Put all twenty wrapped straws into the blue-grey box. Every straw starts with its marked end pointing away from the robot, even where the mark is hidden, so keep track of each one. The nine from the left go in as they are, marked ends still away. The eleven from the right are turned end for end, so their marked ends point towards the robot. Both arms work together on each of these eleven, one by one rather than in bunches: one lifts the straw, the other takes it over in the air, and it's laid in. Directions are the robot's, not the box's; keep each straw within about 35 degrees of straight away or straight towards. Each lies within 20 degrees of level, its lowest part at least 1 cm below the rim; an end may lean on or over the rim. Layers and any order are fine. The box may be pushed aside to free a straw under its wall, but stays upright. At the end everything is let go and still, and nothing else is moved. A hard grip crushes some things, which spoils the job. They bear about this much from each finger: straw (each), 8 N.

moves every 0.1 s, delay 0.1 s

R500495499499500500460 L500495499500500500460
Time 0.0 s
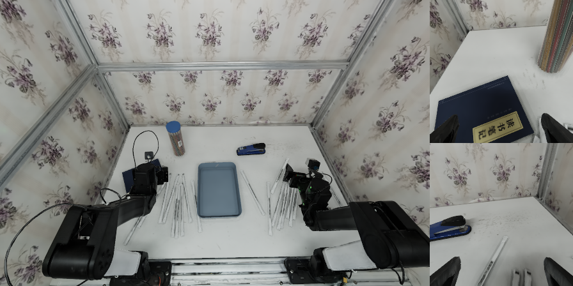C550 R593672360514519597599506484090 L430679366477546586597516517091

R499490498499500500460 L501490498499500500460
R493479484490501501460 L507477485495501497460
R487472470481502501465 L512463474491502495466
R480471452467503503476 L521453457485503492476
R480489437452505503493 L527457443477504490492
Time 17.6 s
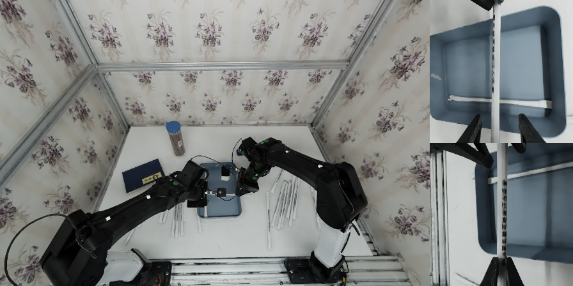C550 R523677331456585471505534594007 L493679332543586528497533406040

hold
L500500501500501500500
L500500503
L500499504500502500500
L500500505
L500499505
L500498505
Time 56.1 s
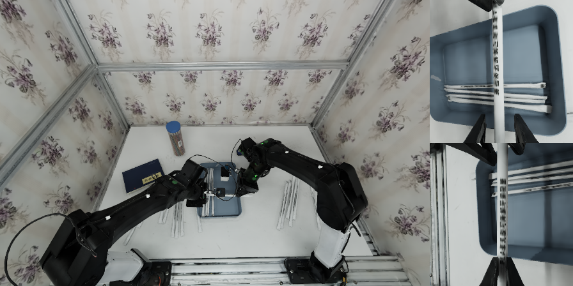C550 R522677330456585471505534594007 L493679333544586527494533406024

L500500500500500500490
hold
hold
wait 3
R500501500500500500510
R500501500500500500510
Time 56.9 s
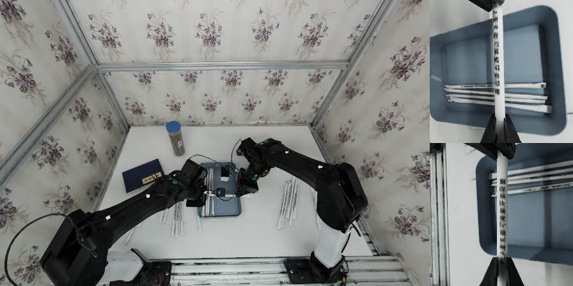C550 R522677330456585471505534594007 L493679333544586527494533406007

R500501500500500499506
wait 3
R507497501
R512494502
R522489502500501500500
R530484503501503500500
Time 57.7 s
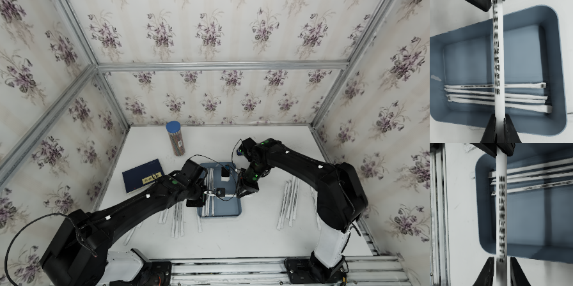C550 R523678330456585471505534594016 L493679333544586527494533406007

R535485499503512500500 L501500500500498500500
R536490492504520499500 L501500500499495500500
R539497487505533498500 L503500500497483500500
R539499492508545497500 L506500500494472500500
R541506496510553496500 L509500502492458498500
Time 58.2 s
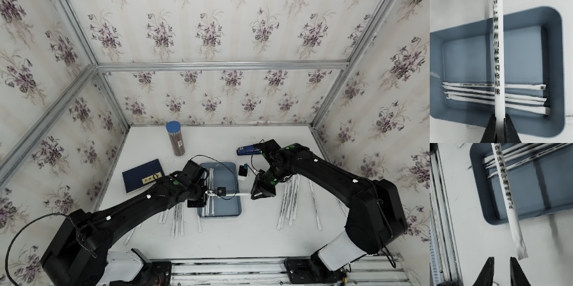C550 R539673325452587485528531591016 L493680332541586529501531405007

R541511501511558495500 L508499506490447497500
R543519504510561493500 L508498509491440495500
R545524506509563492500 L507498510492436493500
R548526506508564491500 L505501508493434492500
R550525505507564490500 L504502507494433491500
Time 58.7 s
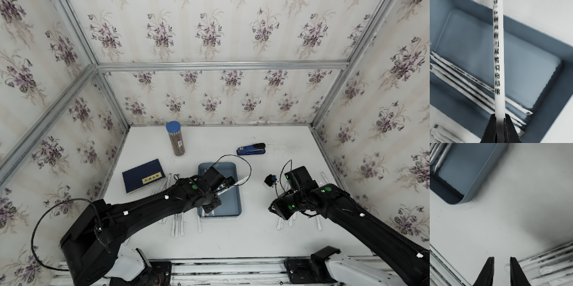C550 R555679317463590520578519560016 L499682330526590535549519415007

R550524503507564490500 L504502507495434490500
R552524500506564489500 L503502506497434489500
R548523500505558490500 L501501505499442490500
R543520500505552491500 L499501504501450492500
R531513502505538493500 L496499503502466496500
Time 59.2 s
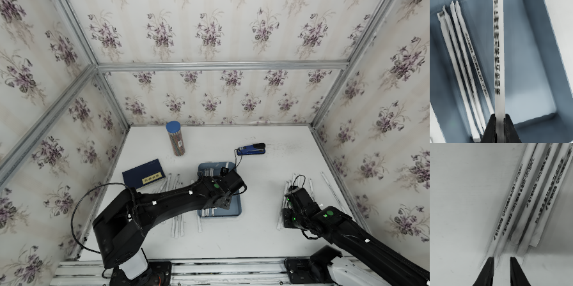C550 R574692312502593537599504487016 L504685331505592539597504477007

R521508504505526495500 L495497504502478498500
R512502507505515496500 L494495503503487501500
R507500507505508497500 L495495504503493502500
R505499507504505497500 L496495504503496503500
R504499506504503497500 L496496504502498503500
